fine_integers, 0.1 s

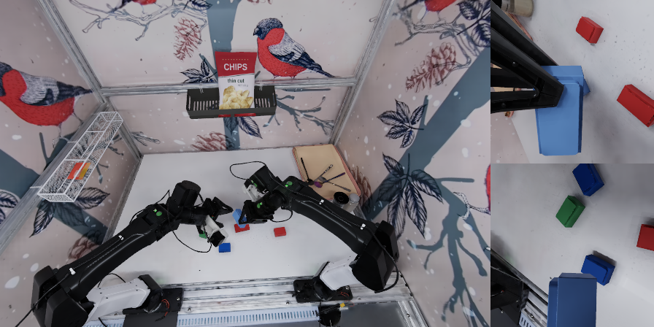R 192 -33 204, -4 61 -79, 24 -76 -60, 23. L 206 37 211, 20 -75 -63, -41 52 -75, 68. Camera -125 -28 871, 66 -2 -75, -5 -100 -2
19176,-3259,20405,-24655,-3128,-495,2263,20606,3657,21065,-7409,27394,-13464,6808

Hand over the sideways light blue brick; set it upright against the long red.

19176,-3259,20405,-24655,-3128,-495,1205,21760,755,19826,-7393,26912,-13959,6752
